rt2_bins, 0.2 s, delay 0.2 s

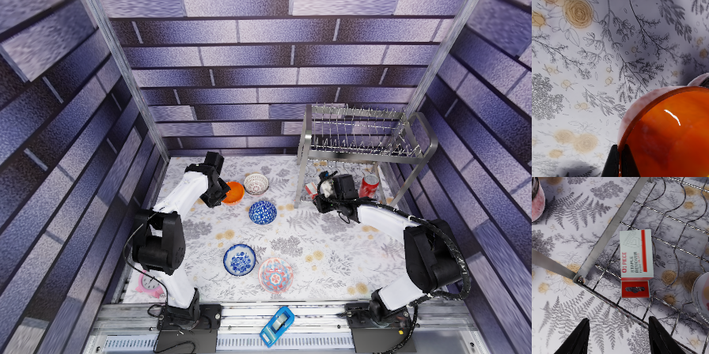R 393 -165 107, 61 29 -73, 37 -93 -6, 49. L 382 238 130, 27 -4 -96, 66 -72 21, 5. Camera -130 56 884, 64 0 -77, -1 -100 -1

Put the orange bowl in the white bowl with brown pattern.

0 114 131 130 130 136 131 133 133 124 133 128 127 128 255
